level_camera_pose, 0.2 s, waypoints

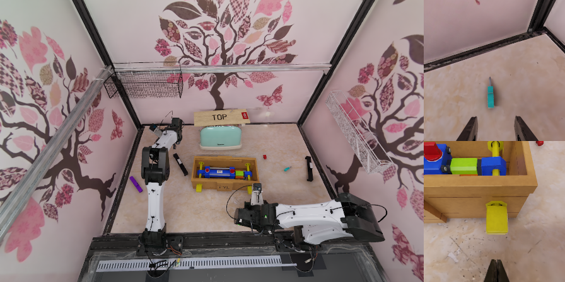R 185 802 297, 3 67 75, 100 0 -5, 2. L -333 796 657, -77 57 31, 36 -1 93, 35. Camera 888, -1 77 64, 100 1 0
R546701324503567575600500495002 L417699414423557531536499593035

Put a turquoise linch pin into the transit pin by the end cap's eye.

R546701324503567575600500495001 L415703414423557529534499594036
